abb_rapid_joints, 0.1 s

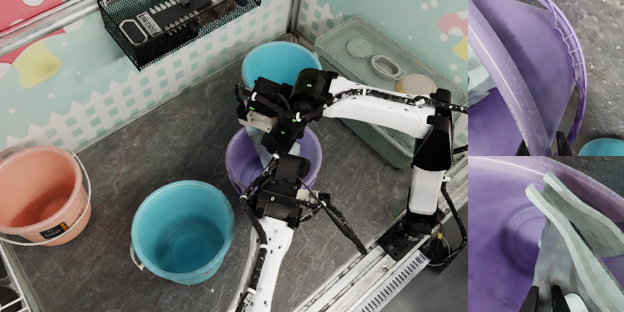R joints 33 107 105 -76 3 11, 340 -100 175, 21 6 -98, 37 -93 2, 9. L joints -56 92 78 -44 -8 77, 253 -17 165, 42 -35 -84, -65 53 -55, 13. Camera 7 286 962, 41 -32 -86, -62 -79 0
T_ROB_R: MoveAbsJ [32.5,107.5,104.7,-75.6,3.0,10.6], vmax, fine, tool0;
T_ROB_R: g_MoveTo 8.6;
T_ROB_L: MoveAbsJ [-56.1,92.0,77.7,-44.0,-8.5,77.0], vmax, fine, tool0;
T_ROB_L: g_MoveTo 12.6;

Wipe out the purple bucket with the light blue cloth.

T_ROB_R: MoveAbsJ [35.4,103.5,101.1,-79.7,5.3,13.5], vmax, fine, tool0;
T_ROB_R: g_MoveTo 0.0;
T_ROB_L: MoveAbsJ [-56.6,91.9,77.4,-44.4,-8.8,76.8], vmax, fine, tool0;
T_ROB_L: g_MoveTo 0.0;
